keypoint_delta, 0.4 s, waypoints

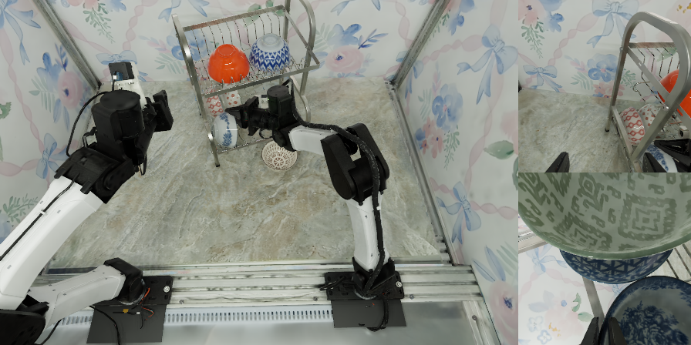R -85 694 592, -89 23 40, 9 94 -33, 8. L -234 488 458, -3 27 96, 99 -12 7, 53. Camera 836, 1 88 48, 100 -1 0

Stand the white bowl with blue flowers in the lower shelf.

R493490482509516509512502521 L500500500504499500495500500
